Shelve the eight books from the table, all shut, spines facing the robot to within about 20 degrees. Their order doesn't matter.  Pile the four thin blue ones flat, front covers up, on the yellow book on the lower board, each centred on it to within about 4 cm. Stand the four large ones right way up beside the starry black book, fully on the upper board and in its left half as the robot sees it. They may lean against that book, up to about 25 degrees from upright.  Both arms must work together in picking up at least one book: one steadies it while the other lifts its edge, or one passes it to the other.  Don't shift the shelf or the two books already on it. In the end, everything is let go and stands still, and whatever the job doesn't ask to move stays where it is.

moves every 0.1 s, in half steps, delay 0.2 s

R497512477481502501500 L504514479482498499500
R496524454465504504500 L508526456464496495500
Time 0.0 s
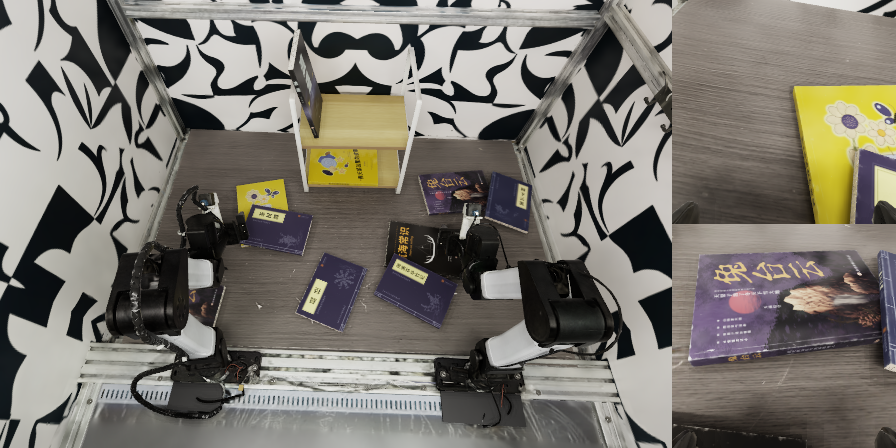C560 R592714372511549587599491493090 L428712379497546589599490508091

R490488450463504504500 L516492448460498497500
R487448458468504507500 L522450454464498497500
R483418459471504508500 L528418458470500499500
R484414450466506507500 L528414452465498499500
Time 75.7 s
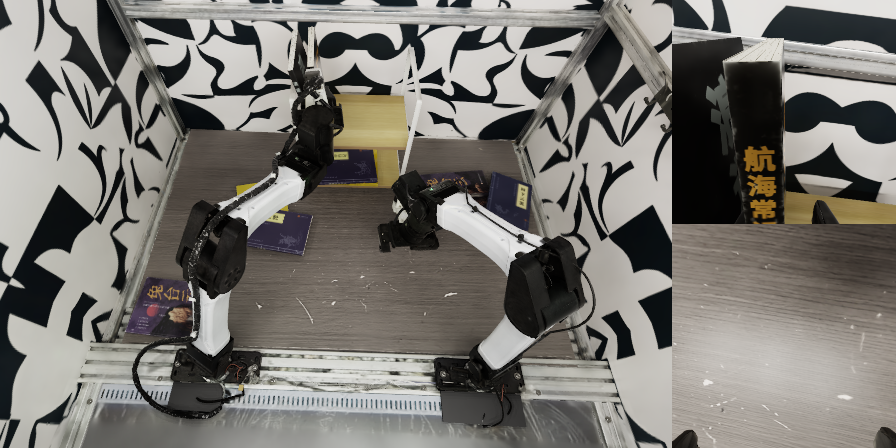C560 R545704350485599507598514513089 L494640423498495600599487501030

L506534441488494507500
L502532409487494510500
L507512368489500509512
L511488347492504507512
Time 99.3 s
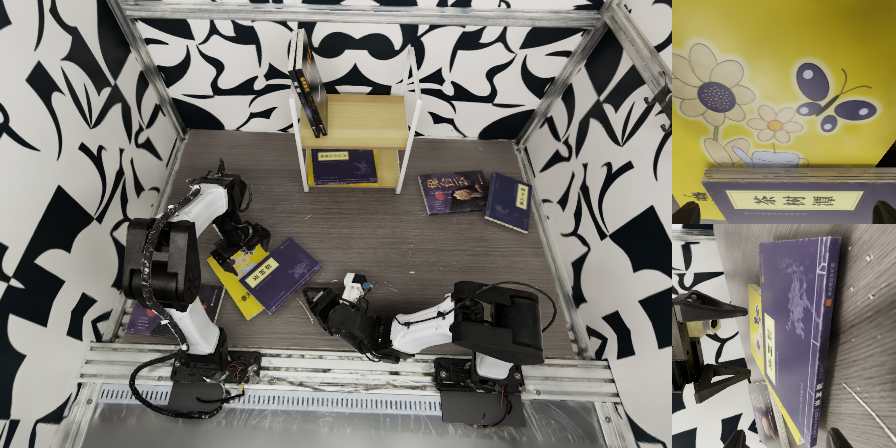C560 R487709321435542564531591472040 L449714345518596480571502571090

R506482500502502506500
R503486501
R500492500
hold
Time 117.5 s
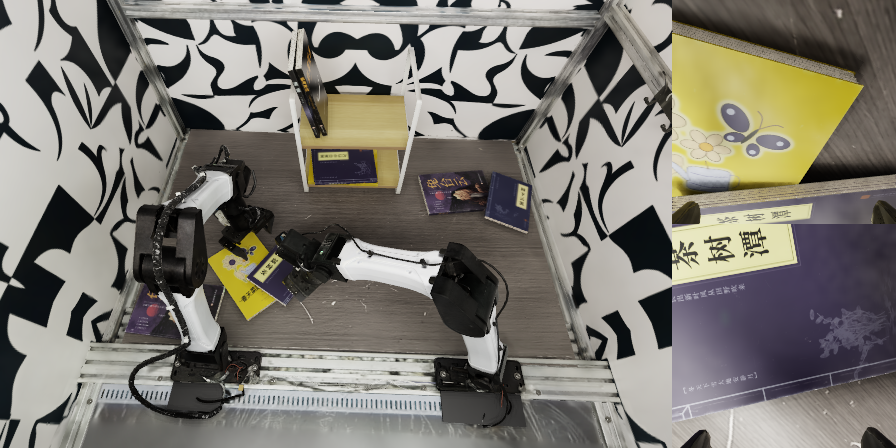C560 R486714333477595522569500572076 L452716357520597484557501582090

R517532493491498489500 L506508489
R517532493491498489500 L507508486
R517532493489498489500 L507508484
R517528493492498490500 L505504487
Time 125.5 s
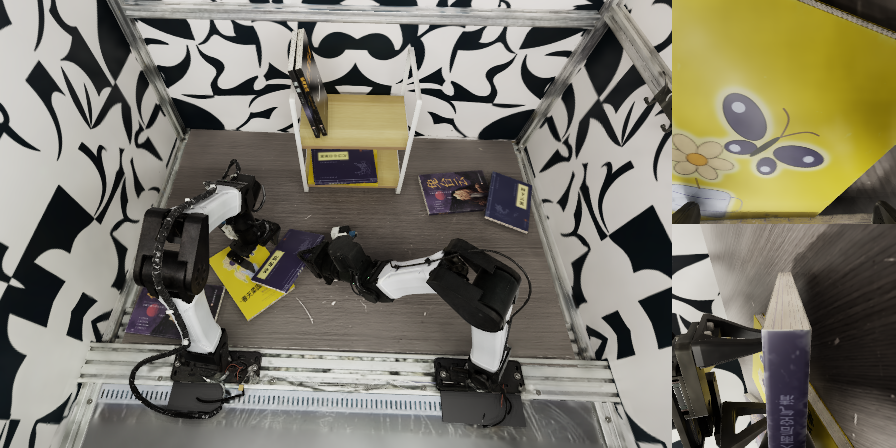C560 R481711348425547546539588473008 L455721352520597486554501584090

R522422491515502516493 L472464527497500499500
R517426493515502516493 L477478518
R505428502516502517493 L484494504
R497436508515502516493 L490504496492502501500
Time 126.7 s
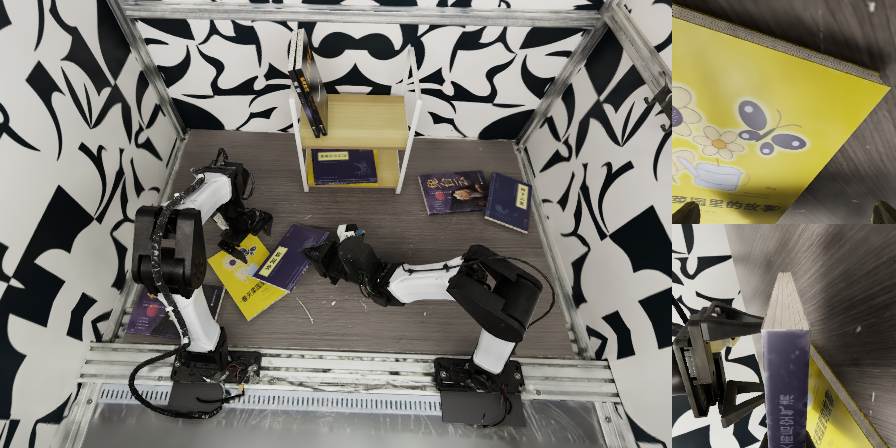C560 R484703347423541549534591477008 L451715355521596484555502584090

hold
hold
hold
hold
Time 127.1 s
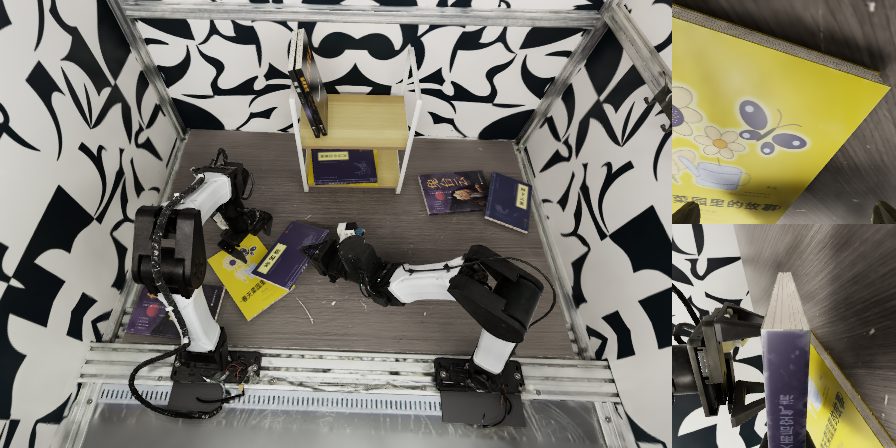C560 R484701347423539550532592478008 L451715355521596484555502583090

R538492525506528498493 L492486529509508505500
R576482555511556495493 L485472558519518510500
R617466571515582500493 L481458603536530514500
R640450579517598506493 L479454628547538515500
R654444576521606513493 L478460636553546519500
R659442571520608518493 L478466643557550522500
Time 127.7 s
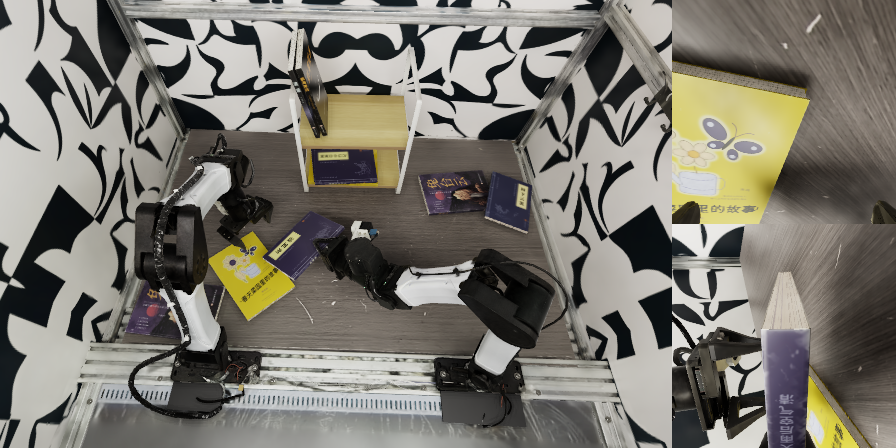C560 R494698353437537569529593476008 L450710366518598494562494578090

R629458568518594517493 L482472637554546521500
R600474565515578516493 L486472635551540520500
R571490585508554510493 L491478599538526515500
R557500613502536506493 L494482565528516510500
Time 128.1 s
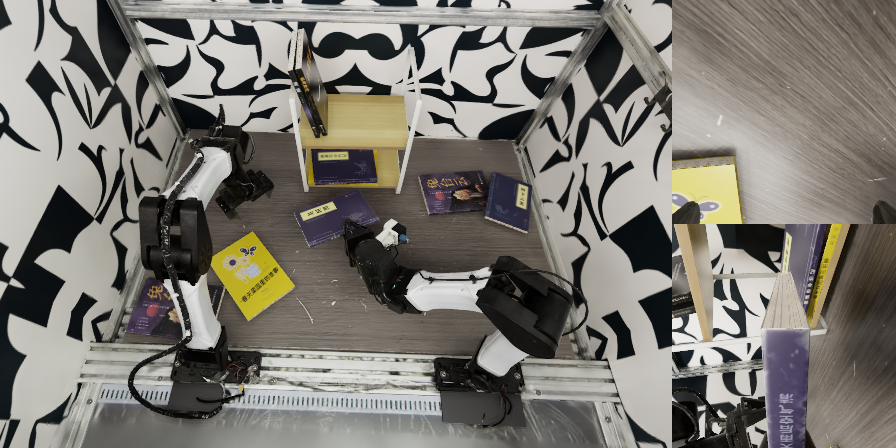C560 R512689362472525593512597478008 L448705385512598513578483560090

R539514638496522502493 L495488536518508508500
R518524644493512499493 L496490528515504505500
R490538636490502496493 L498490527513504505500
R478550626484498492493 L498490527512502504500
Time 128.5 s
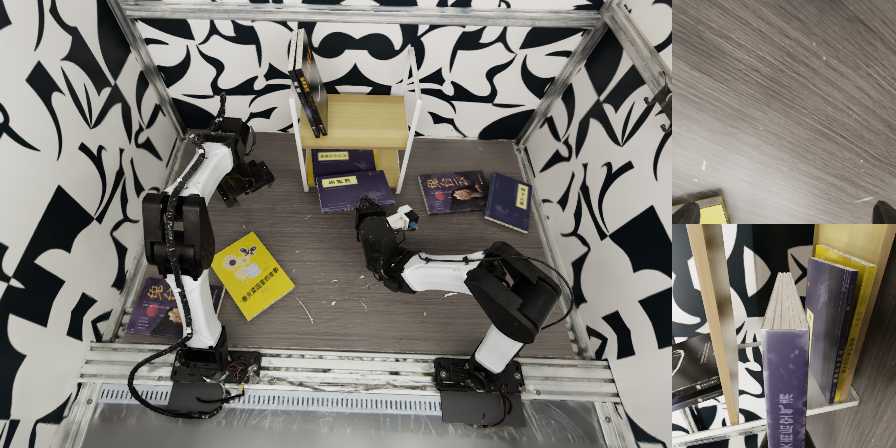C560 R523686383493519598501598481008 L447704391510597520583481552090

R479558619481496490493 L498490522512502504500
R484562619481498490493 L500492517509500501500
R483566613484498492493 L502494510
R478568606484500492493 L502496504
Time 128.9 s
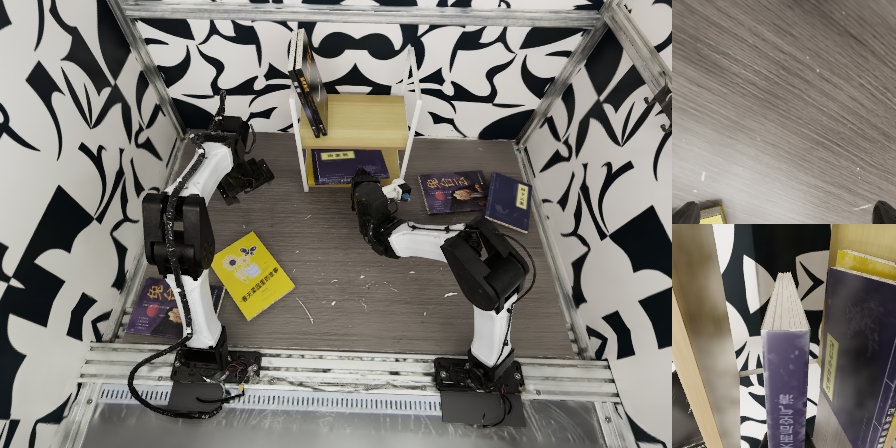C560 R520687404493521598499598479008 L447703394508597525584480550090

R475574577486498493493 L502496499
R476574553486498493493
R488572529488498492493
R496566521488500492493
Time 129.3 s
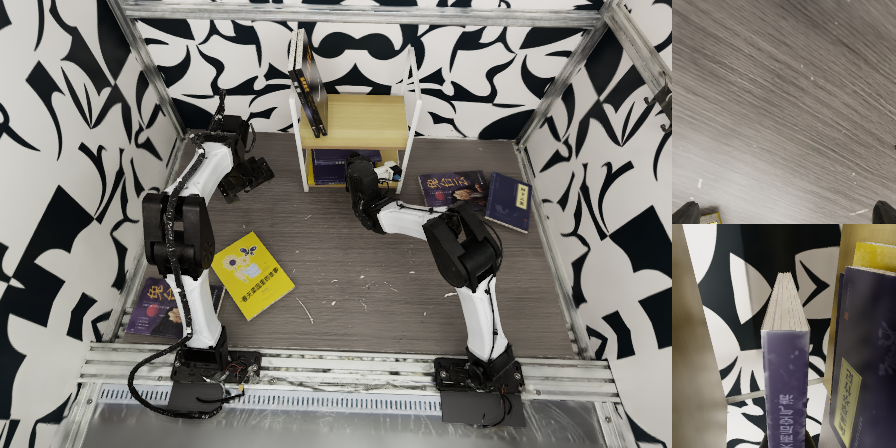C560 R517692417493522597499598478008 L447703395508596526584479550090

R503556514488500492493
R505546511488500492493
R509556505478500489515
R510570498469500489515
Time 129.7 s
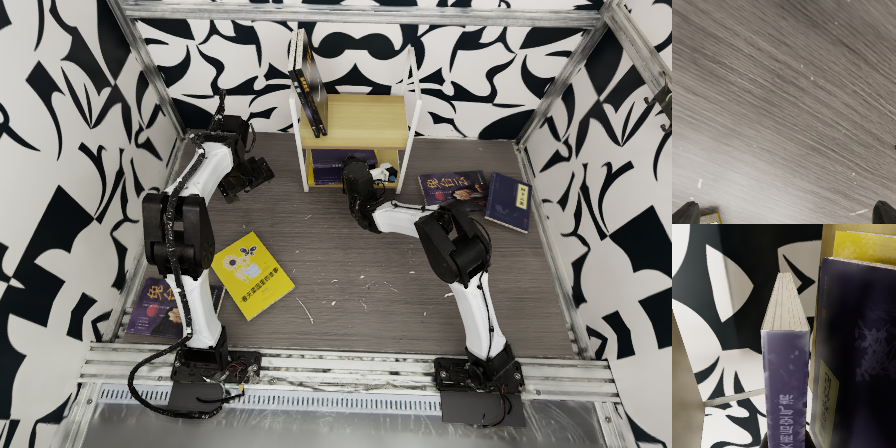C560 R515697419492524597501597476008 L447703395508596526584479550090

R511564495459502489523
R512556493449502491512
R510528498453504495510
R511510495458504498500
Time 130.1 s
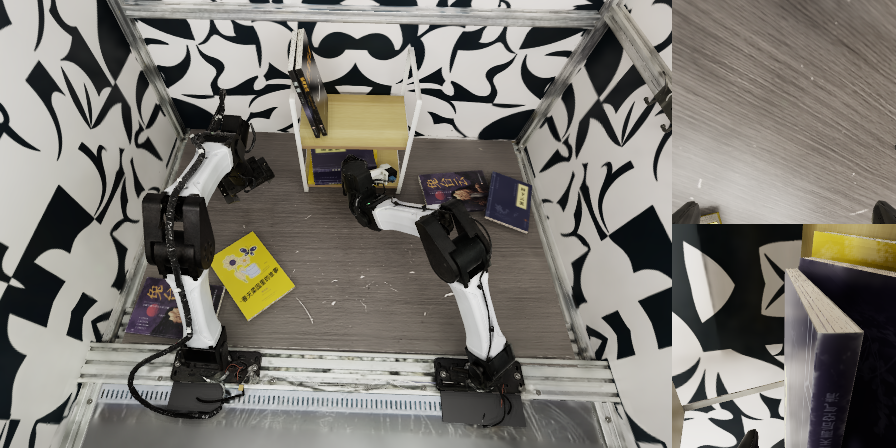C560 R515700419493535593504594465032 L447703395508596526584479550090

R517512478467506498500
R518518460473506498500
R520508433484506498500
R519496414490506497500
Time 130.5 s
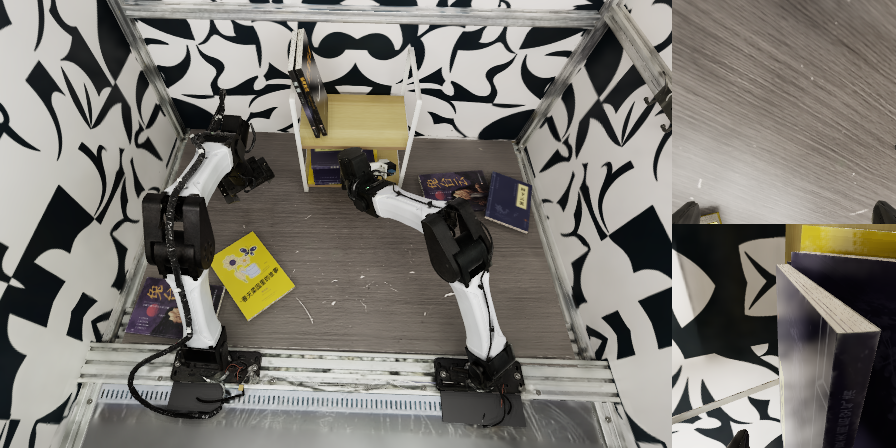C560 R514698419493544589502590456036 L447703395508596526584479550090

R517492389496504495510
R508484376503502497510
R509494410503502497505
R512504456498506496500
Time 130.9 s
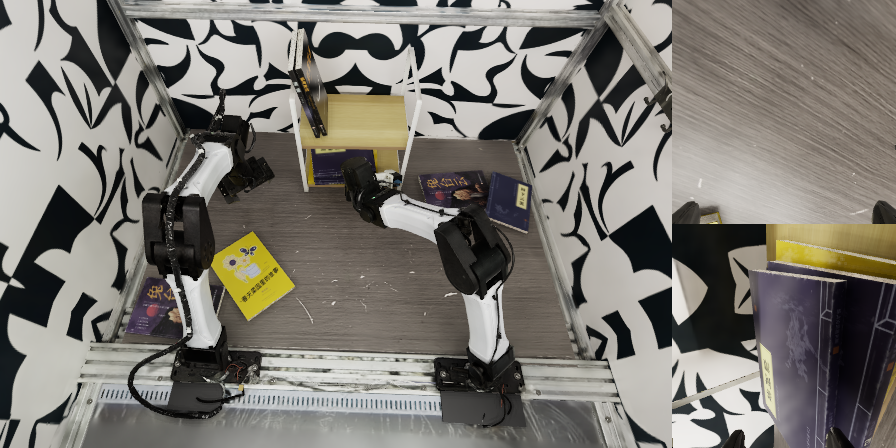C560 R517696406493547588503588453043 L447703395508596526584479550090

R514512492497508497500
R522524500493510494500
R521526498493508494500
R521526498493508492500
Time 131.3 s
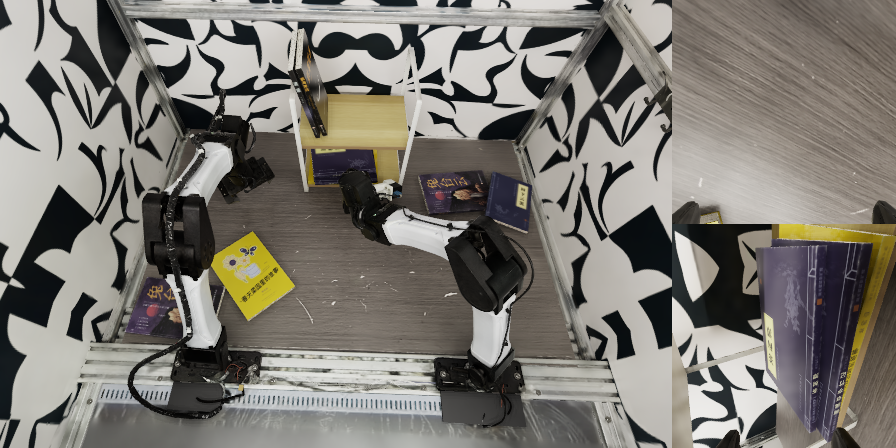C560 R514692397490544589503590456046 L447703395508596526584479550090

R518528497493506492500
R516528496491504493500
R511526495491502495500
R507522497494502496500
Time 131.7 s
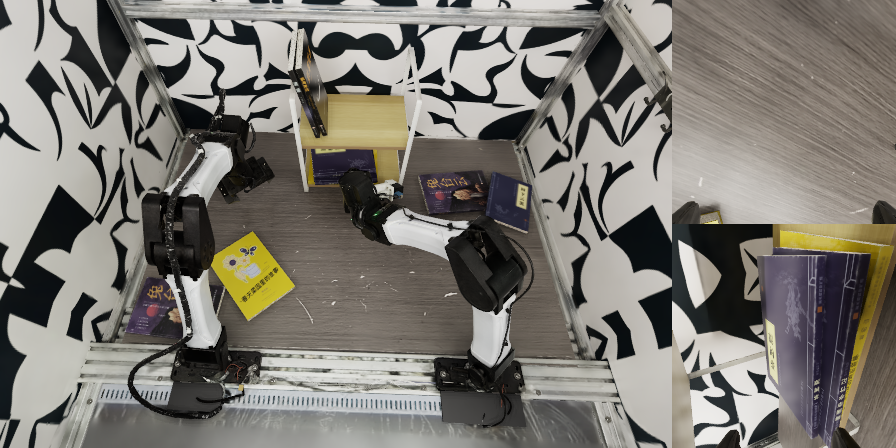C560 R516693397492544590502590456046 L447703395508596526584479550090

R503518497
R501514497
R499514498
R497512499
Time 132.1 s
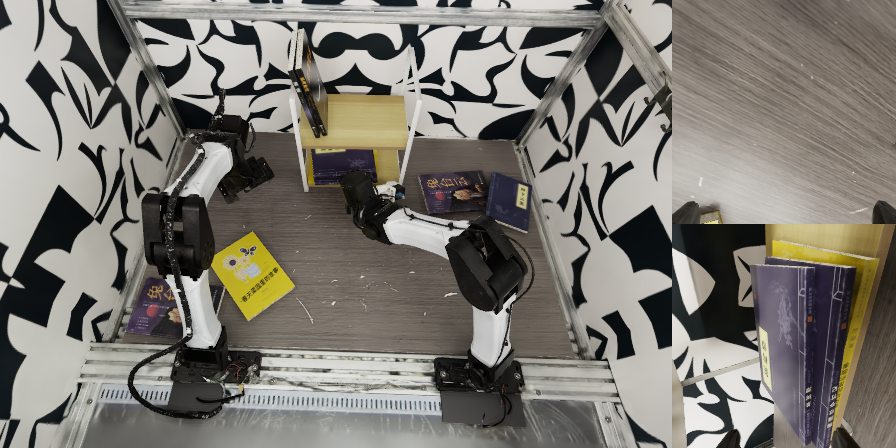C560 R517694397494546589503589455046 L447703395508596526584479550090

R497510499
R497506499
hold
hold
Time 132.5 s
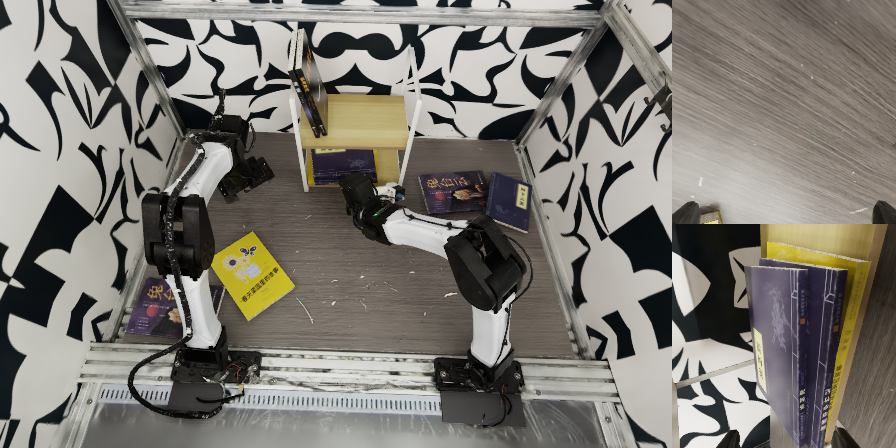C560 R517695397495546588503589454046 L447703395508596526584479550090

hold
R484510487493474477500 L500502489501520502500
R471522475485448452500 L502502478503540501500
R457526464482422434507 L495506455504558500500
R449522454481406428507 L487508443506566500500
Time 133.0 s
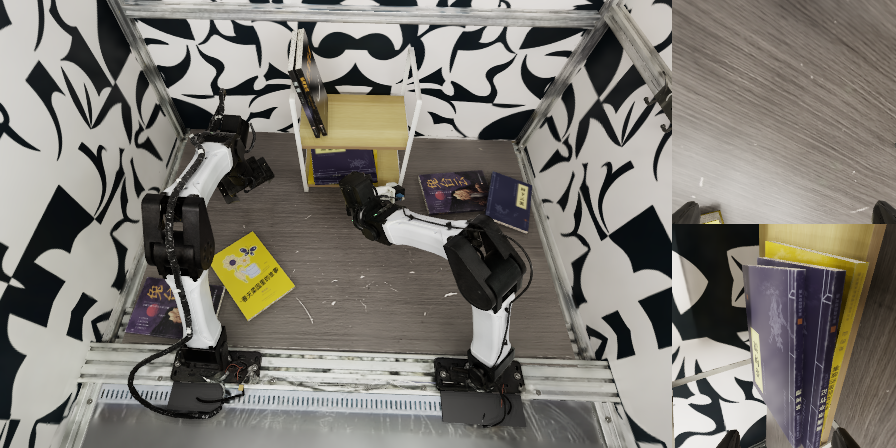C560 R516697396492549587513587452046 L447703393509596525587480546090

R445508451488394429511 L479508437508570499500
R443494450493388434507 L480508441512572497500
R440476453502382441511 L484510440514574497500
R438464454507378448508 L486512439516574496500
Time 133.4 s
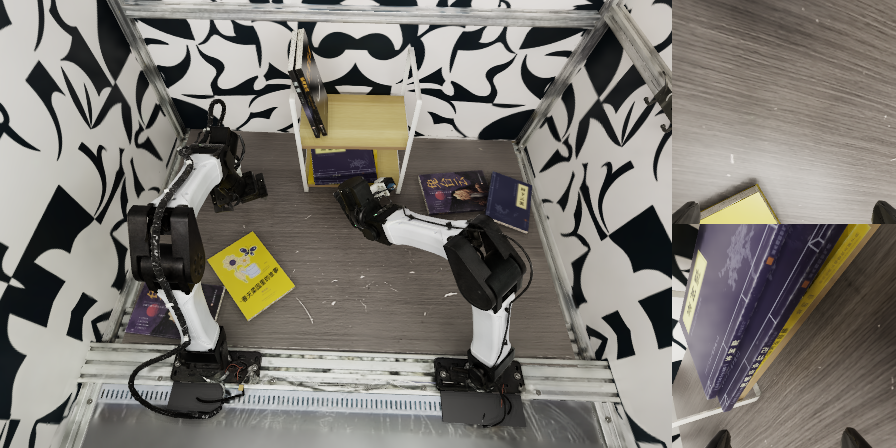C560 R512705389479564574557570456057 L444703383516596522595479522090

R439460451514374455512 L485512437520574496500
R439460447518372460508 L486510439522574495500
R442464442524370469512 L487510436526572494500
R441464440526368474508 L488510438527572493500
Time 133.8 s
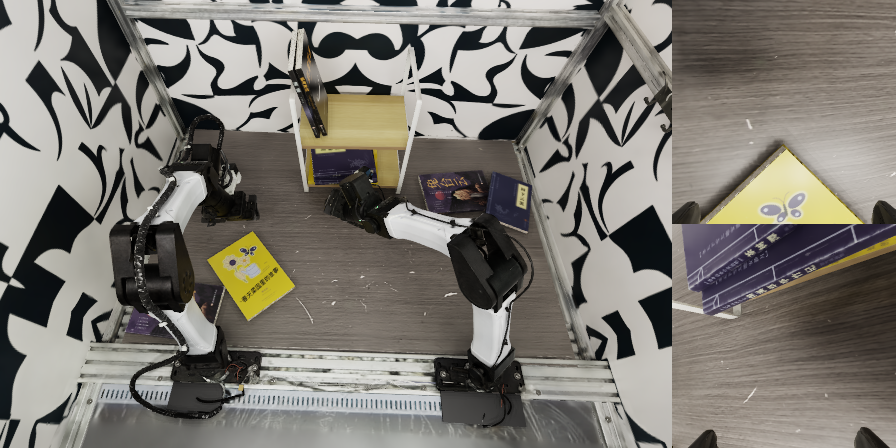C560 R505707383461573556587549496071 L440704371524595520597477490090

R441466440530368483512 L489512435527570493500
R442468437532368489508 L489510435529568492500
R445478434535368496506 L490510433531566492500
R449486428536368503500 L491512430531562492500
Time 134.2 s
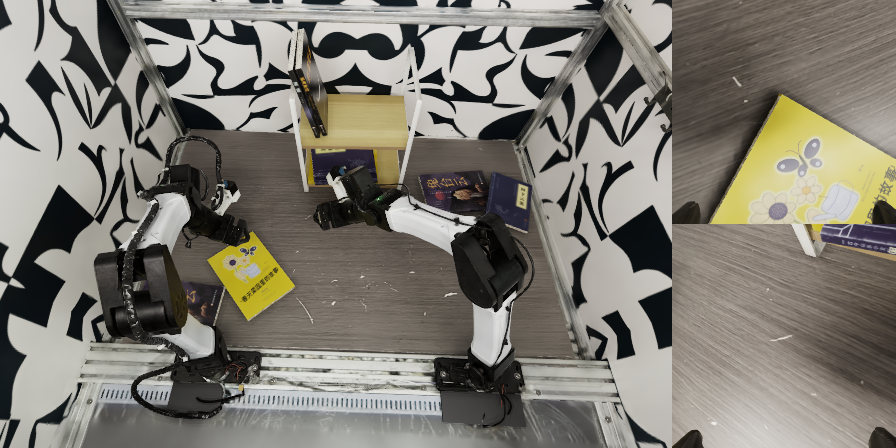C560 R498705376445576535579533552086 L437705359532592521589478460090

R451484427539368512500 L492512428534560493500
R451476427541370522500 L495512424534558493500
R452470425544372534500 L494512427534552493500
R455466421545374542500 L495512429534548493500
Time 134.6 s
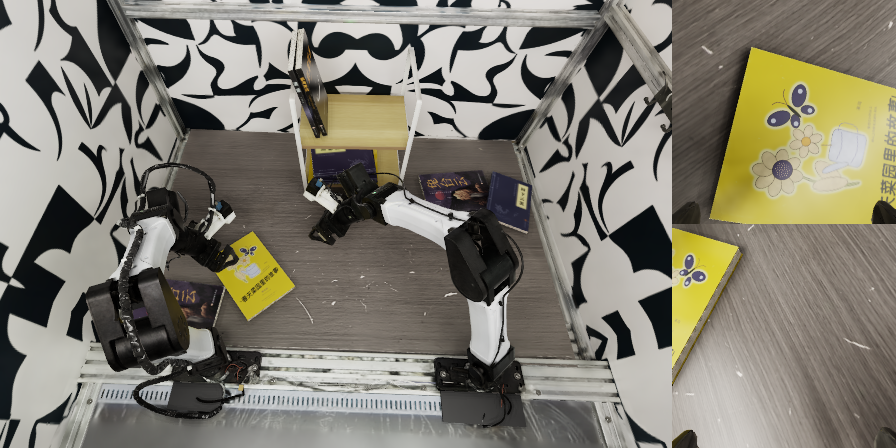C560 R492706368434574510535519592090 L432706347539589525576485437090

R459470430540390544500 L491518437532536493500
R461472440534406547500 L492522443531528496500
R471472456520436537500 L497532460522520495500
R481472464507458527500 L502538478515514494500
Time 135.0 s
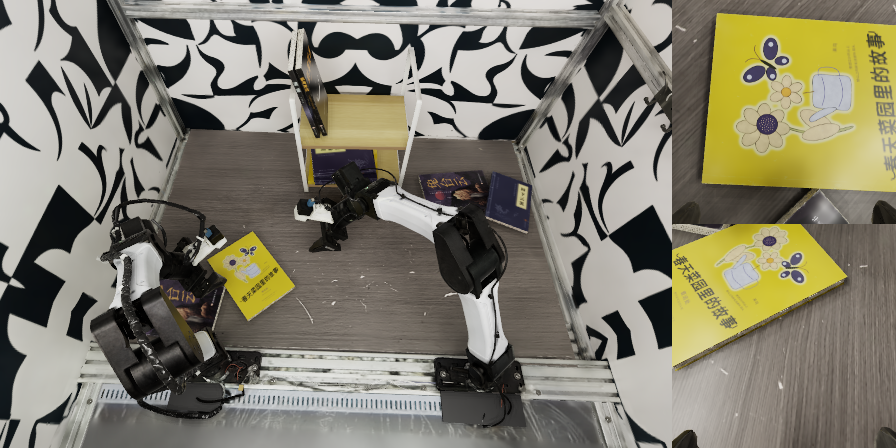C560 R485706360425564483475496597090 L427709335542584534565498424090

R488468470499474520500 L514546488507512491500
R490468476495484515500 L520554490501508487500
R492472480493488514500 L519540492501506487500
R492474481492490512500 L514522498502504488500
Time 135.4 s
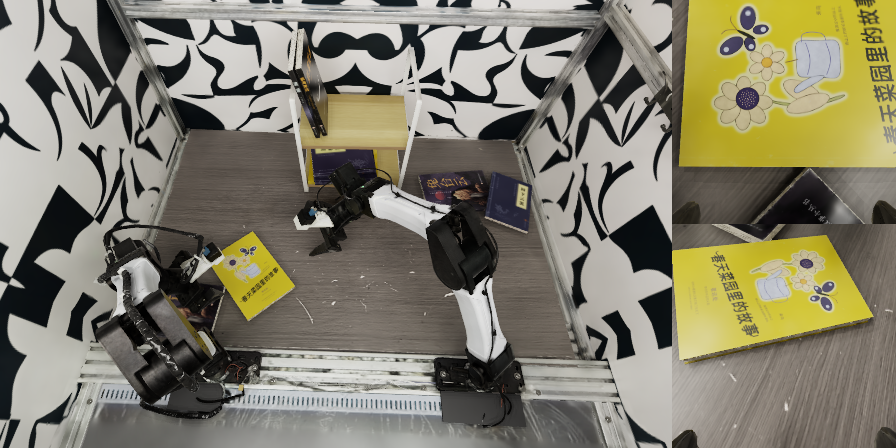C560 R483705358424561477462487592090 L426715331543583534561501421090

R493476483493492509500 L510508504504502490500
R495482487494494507500 L512506502504502488500
R498490490495496504500 L513506501502502488500
R500496496 L514506498501502487500
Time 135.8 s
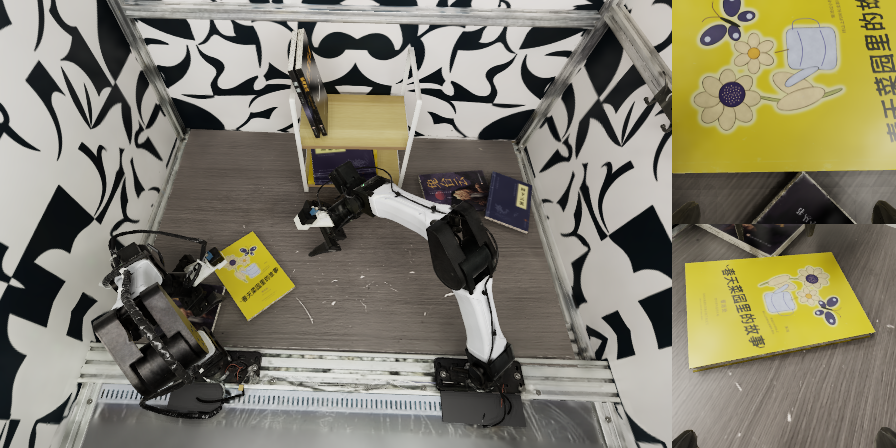C560 R483703356422557473459488590090 L427717331543583534560501420090

L514504498500502489500
L510502498501500491500
L506500498
hold
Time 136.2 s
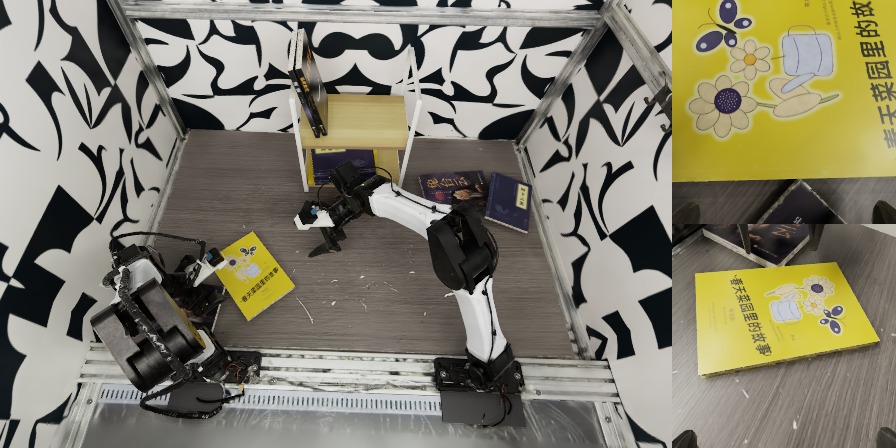C560 R482702355422555471458489590090 L428718331547581534560499420090

hold
hold
hold
L491502495502496504500
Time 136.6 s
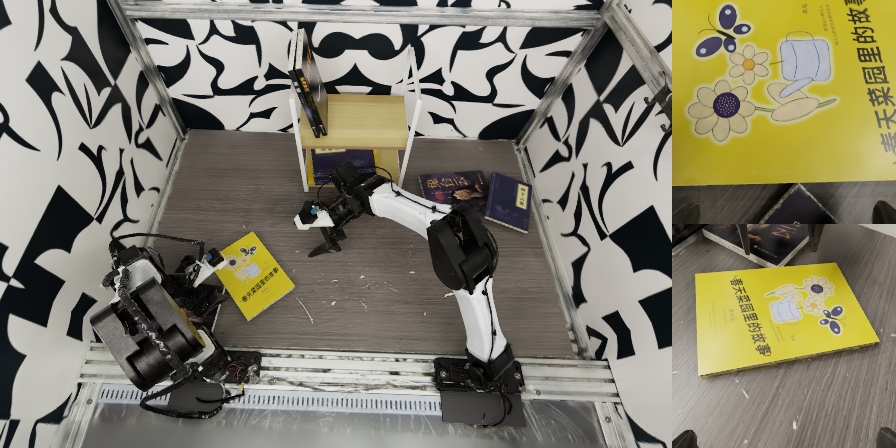C560 R482702355422555471458489590090 L428718331548580535560499420090

L481502490504492505500
L485516489502494504500
L493528492
L499530498
L497528503
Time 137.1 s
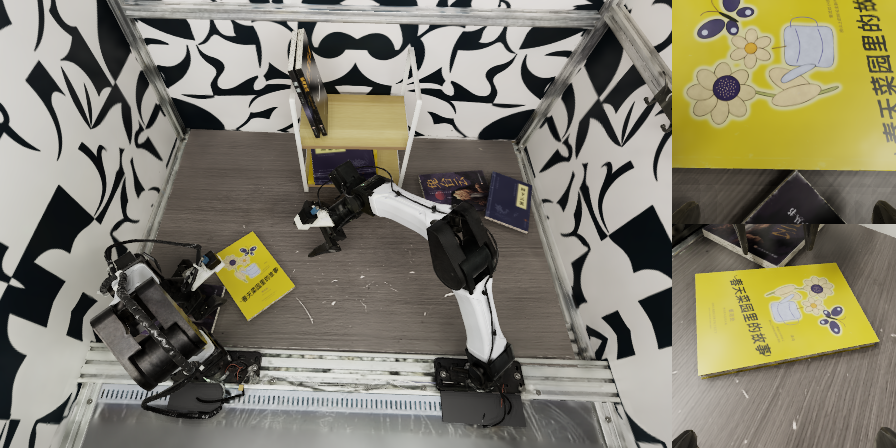C560 R482702355422555471458489590090 L427720329547580537563498422090

L491522510502498504500
L491520510500494504500
L503516512497496503500
L513514512495496504500
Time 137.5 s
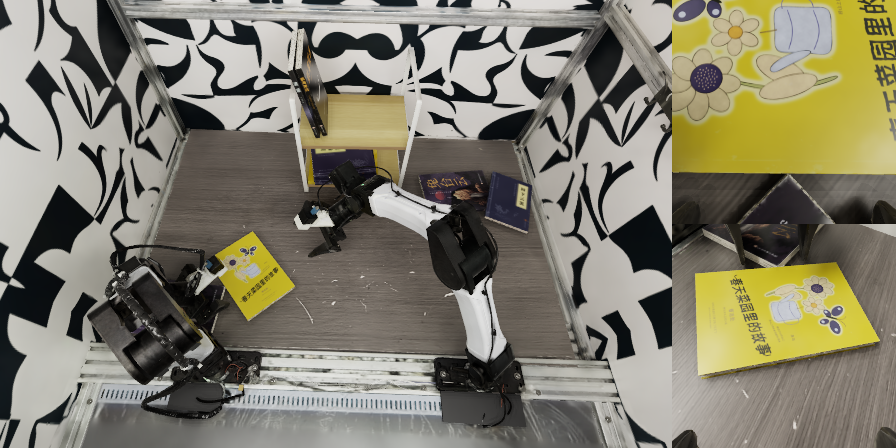C560 R482702355422555471458489590090 L428724329548580536563498422090

L525514524493504505500
L531512533493510505500
L542512544492520507500
L545514553492526507500
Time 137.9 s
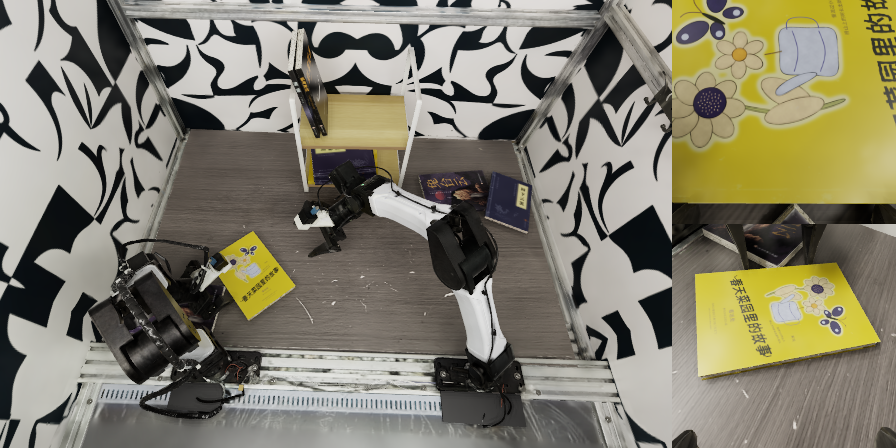C560 R482702355422555471458489590090 L432724333550578536560499420090

L529514540490516508500
L519514531491512510500
L519514525491510510500
L512514519491508510500
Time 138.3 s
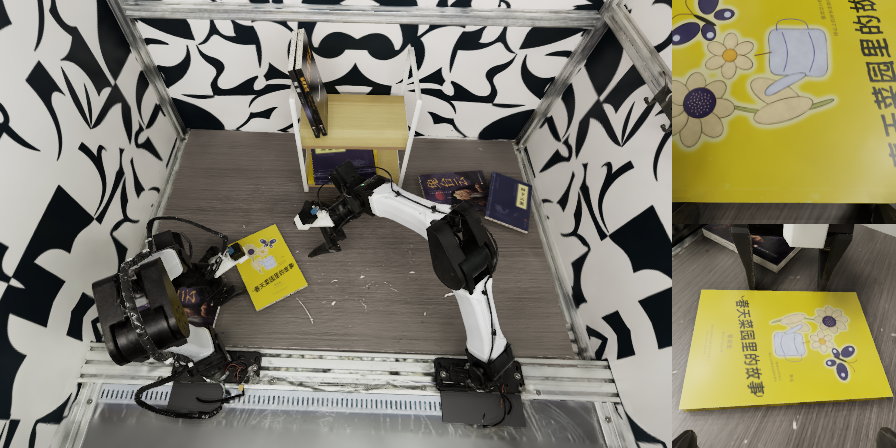C560 R482702355422556471458489590090 L440724340556578529548499412090

L502514510491504510500
L493514494489498509500
L495514487486498508500
L492498480483496507500
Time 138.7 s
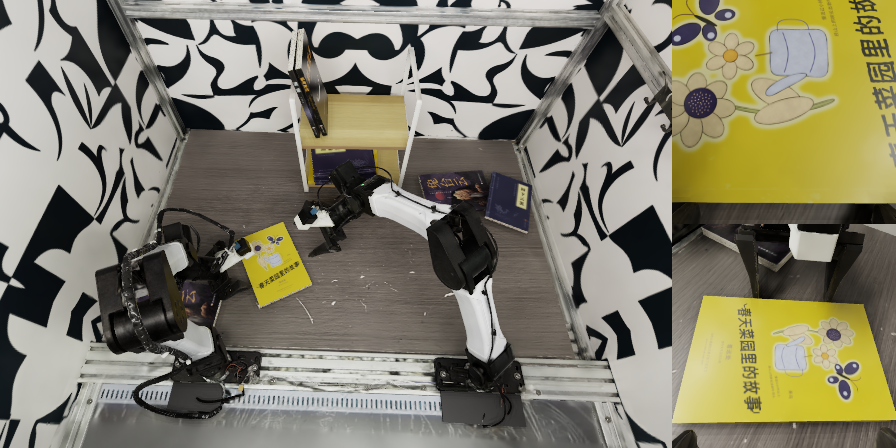C560 R483702355422556471458489590090 L442724342557578526543499410090

L489482472483494505500
L475454476490488508500
L461428490501484513500
L461438505507486512500
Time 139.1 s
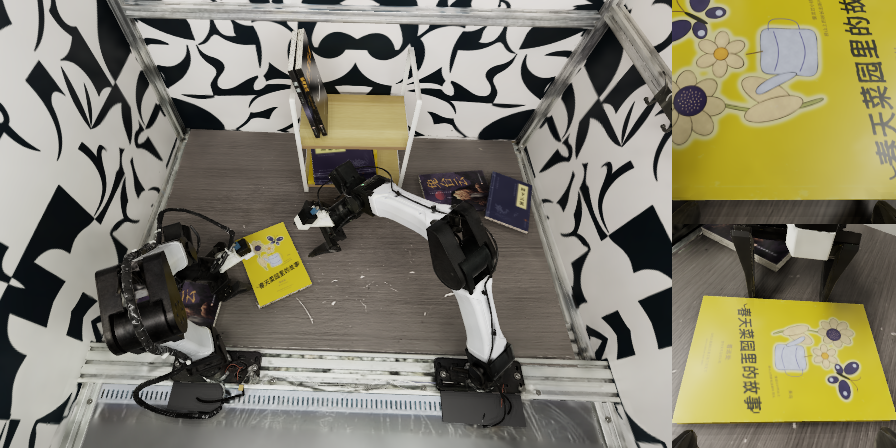C560 R483702355422556471458489590090 L443723340558578523544494410090

L473462509505494511500
L487490501497498508500
L489496500497500508500
L487496505499500509500
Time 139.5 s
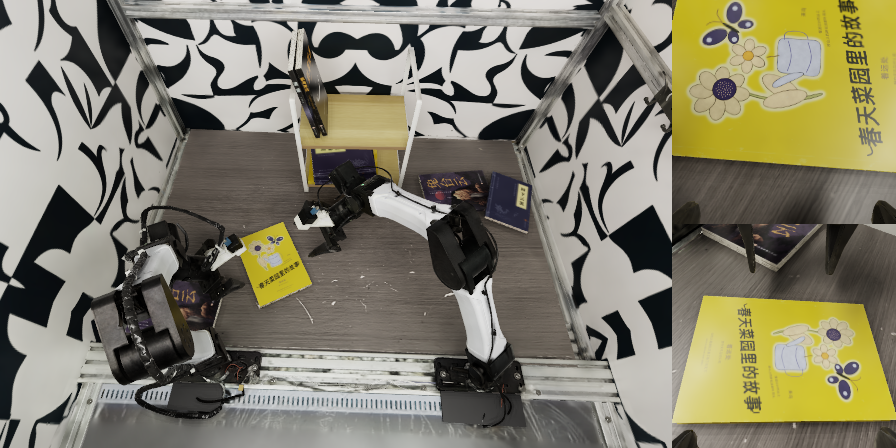C560 R483702355422556471458489590090 L440715339555578528549497413090

L486496508500500511500
L487494510501500508500
L490496508502500506500
L495498504
